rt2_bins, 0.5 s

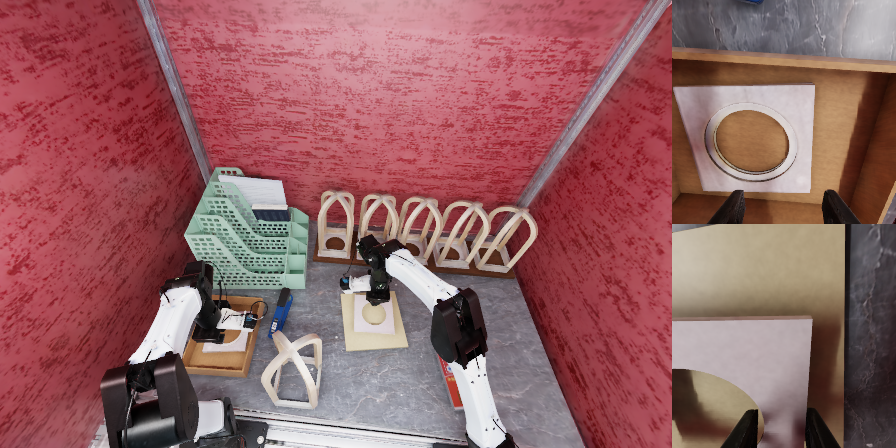R 390 -58 49, 1 1 -100, 100 2 1, 27. L 218 373 92, 5 -5 -100, -100 -9 -4, 45. Camera -78 53 872, 69 4 -72, 9 -100 3

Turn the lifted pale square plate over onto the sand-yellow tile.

0 128 128 116 128 128 127 255 127 131 127 131 128 127 124
